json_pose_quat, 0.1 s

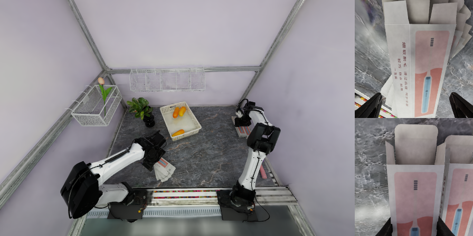R 490 -479 46, 22 -8 -97, 1 -100 8, 47. L 186 161 75, 4 -5 -100, 82 -56 7, 88. Camera -47 22 791, 64 1 -77, 1 -100 0
{"right": {"position": [0.490, -0.479, 0.046], "rotation": [0.039, 0.993, 0.007, 0.109], "gripper": 0.047}, "left": {"position": [0.186, 0.161, 0.075], "rotation": [0.035, 0.884, 0.467, 0.007], "gripper": 0.088}}

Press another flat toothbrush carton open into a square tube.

{"right": {"position": [0.490, -0.480, 0.032], "rotation": [0.036, 0.994, 0.011, 0.099], "gripper": 0.036}, "left": {"position": [0.191, 0.158, 0.062], "rotation": [0.039, 0.888, 0.459, 0.009], "gripper": 0.089}}
